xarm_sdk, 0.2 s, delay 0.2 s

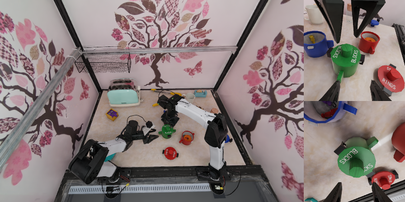R 275 -46 135, -4 4 -100, -61 -79 -1, 48. L 224 47 109, 24 -91 -35, -95 -30 13, 45. Camera -139 68 879, 65 0 -76, -2 -100 -1
right.set_servo_cartesian([274.6, -46.0, 134.8, -179.4, 3.2, -37.8])
right.set_gripper_position(426)
left.set_servo_cartesian([223.7, 46.9, 109.3, 159.9, -68.0, -53.9])
left.set_gripper_position(407)

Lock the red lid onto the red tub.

right.set_servo_cartesian([274.5, -45.8, 134.8, -179.4, 3.2, -37.8])
right.set_gripper_position(429)
left.set_servo_cartesian([165.1, 31.8, 99.4, 168.2, -44.8, -49.8])
left.set_gripper_position(536)
